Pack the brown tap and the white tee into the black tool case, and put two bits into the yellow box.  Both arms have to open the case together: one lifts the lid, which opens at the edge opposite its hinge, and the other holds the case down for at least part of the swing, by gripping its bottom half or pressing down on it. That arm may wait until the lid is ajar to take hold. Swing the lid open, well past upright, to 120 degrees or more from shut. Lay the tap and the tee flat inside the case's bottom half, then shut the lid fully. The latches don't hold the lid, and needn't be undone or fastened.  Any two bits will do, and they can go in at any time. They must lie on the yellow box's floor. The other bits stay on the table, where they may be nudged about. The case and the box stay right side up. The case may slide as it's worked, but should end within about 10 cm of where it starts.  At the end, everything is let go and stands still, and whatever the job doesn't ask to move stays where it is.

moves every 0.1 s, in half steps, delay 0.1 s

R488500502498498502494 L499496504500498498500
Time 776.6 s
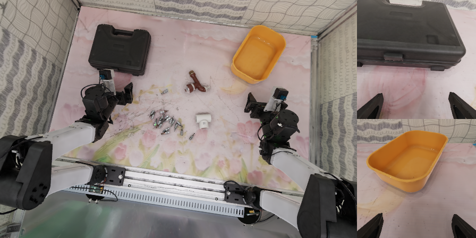C580 R585669301505543590600505492090 L442674320517553583599491486090

R479500505499496504494 L499492508497494496500
R451502512496492511477 L499480518495488491487
R426500518492486515480 L497464531494482485487
R438496518494488515490 L494462529496484486493
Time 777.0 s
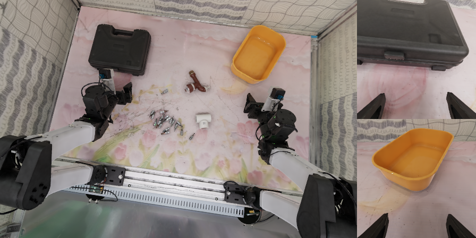C580 R578670301499546589600508497066 L442673322515555582599487490078

R438492520493490517469 L494462527494480485485
R432494519491490520469 L492468524489478483485
R415492523491486522483 L492464530487474482491
R432492519493490517500 L492468524492480485500
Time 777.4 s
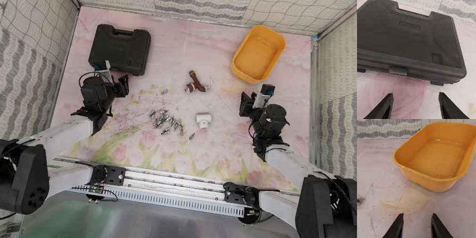C580 R567669304489548587599515504035 L441667327512557582598479500063

R436498516491490518471 L492470524492480485482
R429502515487488520471 L492474524489478483483
R412500518487484522487 L493466531487476482491
R427498515491486518500 L492470528492480485500
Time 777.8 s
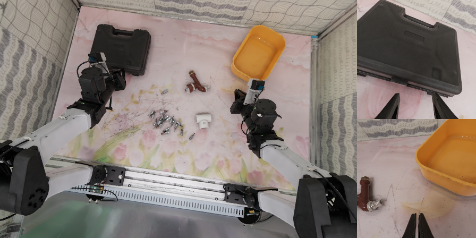C580 R557668307480550584597523509003 L441662332510558581595471509046

R429498513489488518500 L492484526488478486492
R426498516487486520500 L492498526481478485492
R408494520485482523500 L491496536481476483500
R426494516489486520500 L492494530486480486500
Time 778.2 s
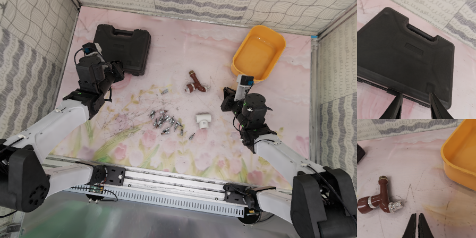C580 R545668309470552580594532515003 L441657337508561579591463519038

R427498511489486520500 L488500528486478486500
R423500510487486520500 L487506532481476485500
R407498516485482523500 L486504543481474483500
R423494514489486518500 L487502534486480486500
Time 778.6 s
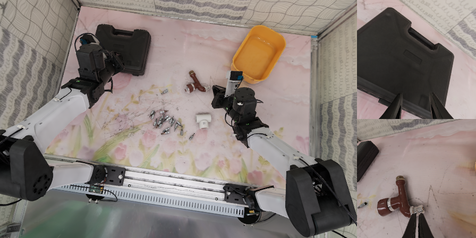C580 R534668311460553575589540520003 L441656344506565576586457529038

R425494512487486518500 L488506530486478486500
R420498508485484519500 L489512534483478484500
R405498513483482521500 L491512546483476482500
R424500508487484518500 L489512534486480486500
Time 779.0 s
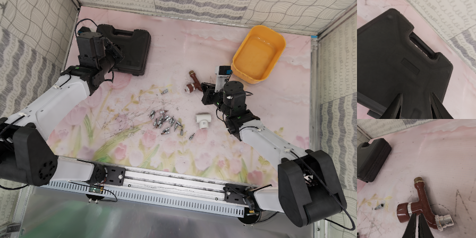C580 R522667314450553569584549523003 L441655350505569573579452539038

R424500504487484518500 L488512530486480486500
R422500504485484519500 L491512532483478484500
R405496511485482521500 L493512544483476480500
R420494506488484516500 L491512532485480484500
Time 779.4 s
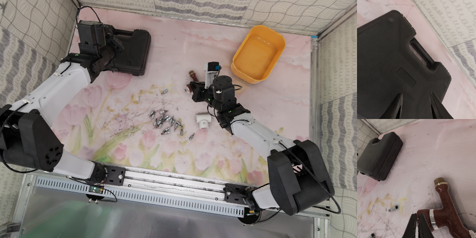C580 R511667315441552562578557526003 L440655357504572570570449549038

R422496504486484516500 L492516526483480484500
R420498504487484518500 L494516525483480482500
R406498509485482521500 L496514537482478478500
R423500502487484518500 L494516525485482484500
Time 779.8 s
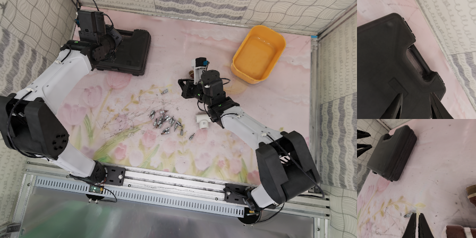C580 R499667317433550555571564529003 L440655363503574567561445558038

R423500502487484518500 L494518525483480482500
R419498502487482518500 L496518527481478479500
R410496508487482520500 L497516535482476476500
R413500499487480520500 L495520535482474474500
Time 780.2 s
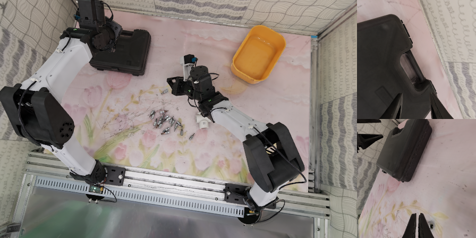C580 R488667319425546547563571530003 L440654370504577564549443565038

R426502495486482516500 L492524528480474475500
R439500497488486514500 L493526523480476477500
R457498499492490511500 L495526509483482482500
R467496495495492509500 L495526505483484482500
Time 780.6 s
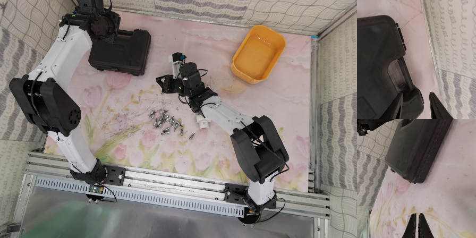C580 R479667320419543541556577530003 L439655376505579561535441573038

R475498496495492507500 L497526509483484482500
R473498498497492507500 L497522517485484482500
R474496500499492506500 L494526511486486486500
R479498497499494504500 L495528505484486486500
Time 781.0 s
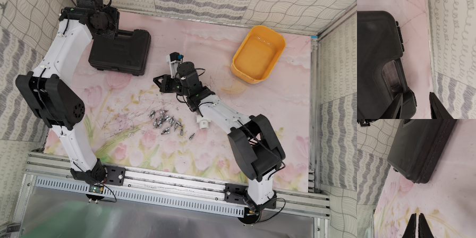C580 R477668319418542538554579530003 L439655379507580559525441577038

R483498497499494504500 L495528505484486486500
R486496498 L495526507486486486500
R486496500 L494528501486488488500
R486496500 L493530497486490490500
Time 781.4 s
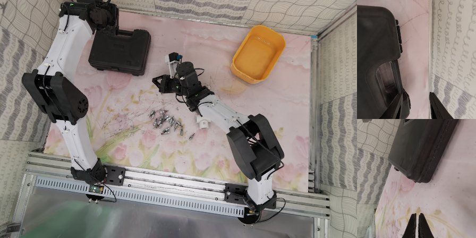C580 R476668319417542537553579530003 L439656381509581557517442580038

R488498500 L495526495489494494500
R491500497 L495524495491496495500
R496500499 L495522495491498497500
L495520495492498499500
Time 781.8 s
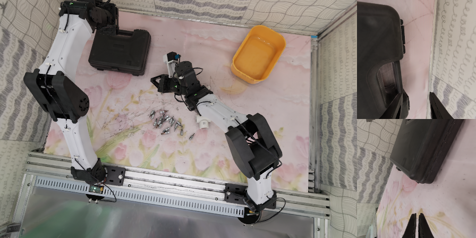C580 R475667319416541536552580531003 L439656381509582556513443581038

L493520495492498499500
L495518497494500499500
L495514497
L498506498
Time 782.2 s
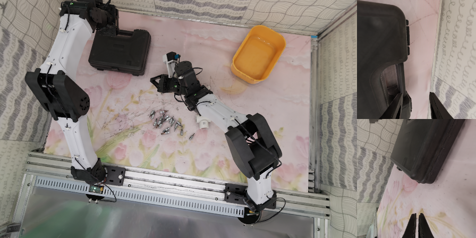C580 R475667319416541536552580531003 L438659381509584554512446583038

hold
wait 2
R512498496 L507508503
R521496491 L511516506498500502500
R542490481 L520530509
